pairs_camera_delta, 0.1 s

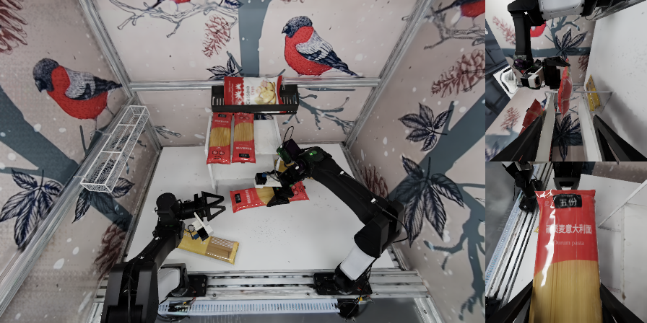R 92 127 747, -58 60 55, -20 -76 63, 76. L -78 156 726, 98 -16 12, 1 64 77, 71. Camera 900, -1 -64 -77

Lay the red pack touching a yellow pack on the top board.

R: position x=+1 y=+2 z=-2 rotation rx=-0.7 ry=+0.0 rz=-0.3 grip=-41 | L: position x=+0 y=+0 z=+0 rotation rx=-0.5 ry=-0.2 rz=-0.1 grip=+1
